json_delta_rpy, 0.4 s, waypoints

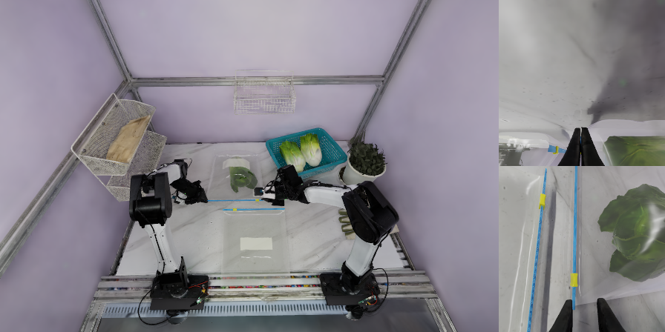R 341 -14 71, 31 63 -71, 92 0 40, 22. L 348 255 28, -1 -50 -87, 100 0 -1, 1. Camera -162 52 874, 65 0 -76, -1 -100 -1

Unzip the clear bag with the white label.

{"right": {"position": {"x": 2.3, "y": 25.6, "z": -33.7}, "rotation": {"roll": -0.1, "pitch": 0.1, "yaw": 0.1}, "grip": 0.27}, "left": {"grip": 0.00}}
